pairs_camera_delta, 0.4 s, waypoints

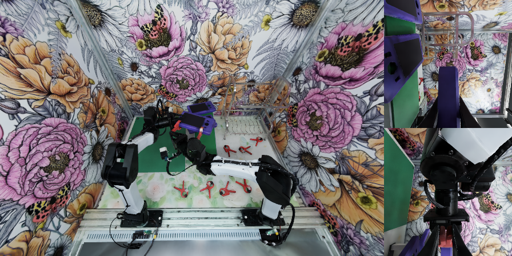R -104 33 653, -67 -56 48, 0 -65 -76, 18. L -50 -58 730, 95 -24 21, 0 -64 -77, 22. Camera 796, 0 -65 -76

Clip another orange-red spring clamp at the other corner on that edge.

R: position x=+2 y=-3 z=+3 rotation rx=+0.0 ry=-0.3 rz=-0.3 grip=-18 | L: position x=+0 y=+0 z=+0 rotation rx=+0.0 ry=+0.1 rz=+0.0 grip=-22
